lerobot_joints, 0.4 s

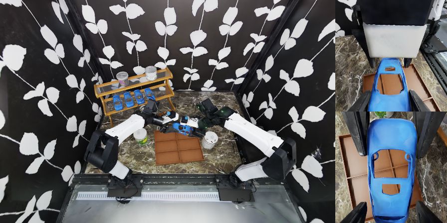R joints 39 82 71 -54 -19 -43, 235 -59 191, 13 51 -85, 99 -13 8, 65. L joints -27 86 59 -23 60 51, 245 17 209, -11 -92 -38, -99 15 -6, 50. Camera -158 75 873, 61 0 -79, 1 -100 1
{"right_j1.pos": 39.1, "right_j2.pos": 82.0, "right_j3.pos": 71.0, "right_j4.pos": -53.5, "right_j5.pos": -19.5, "right_j6.pos": -42.8, "right_grip.pos": 69, "left_j1.pos": -27.2, "left_j2.pos": 86.1, "left_j3.pos": 59.0, "left_j4.pos": -23.4, "left_j5.pos": 60.1, "left_j6.pos": 50.8, "left_grip.pos": 53}

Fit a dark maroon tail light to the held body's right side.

{"right_j1.pos": 33.3, "right_j2.pos": 78.0, "right_j3.pos": 74.1, "right_j4.pos": -66.3, "right_j5.pos": -20.9, "right_j6.pos": -46.3, "right_grip.pos": 70, "left_j1.pos": -27.0, "left_j2.pos": 86.0, "left_j3.pos": 58.8, "left_j4.pos": -20.6, "left_j5.pos": 62.0, "left_j6.pos": 47.4, "left_grip.pos": 8}
